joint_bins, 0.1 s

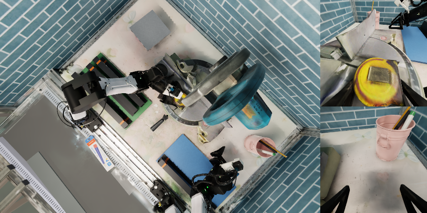R joints -9 90 21 41 -1 1, 370 -355 68, 86 -11 -49, -13 -99 -2, 92. L joints -20 117 61 22 50 27, 395 14 92, 21 -91 -37, -97 -23 1, 72. Camera 280 24 909, 3 4 -100, 70 -71 0

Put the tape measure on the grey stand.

128 128 128 128 128 128 255 126 117 117 128 126 126 144
